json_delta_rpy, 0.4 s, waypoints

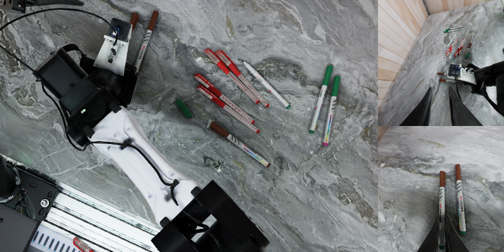R 302 212 23, 67 19 -72, 11 -98 -15, 9. L 332 261 210, 35 -72 -60, -94 -23 -27, 29. Camera 145 -10 746, 13 6 -99, 41 -91 0

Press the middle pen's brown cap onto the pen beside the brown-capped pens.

{"right": {"position": {"x": 0.5, "y": -3.4, "z": -11.4}, "rotation": {"roll": -1.6, "pitch": -1.2, "yaw": -0.8}, "grip": 0.00}, "left": {"position": {"x": -0.1, "y": -0.1, "z": 0.2}, "grip": 0.32}}
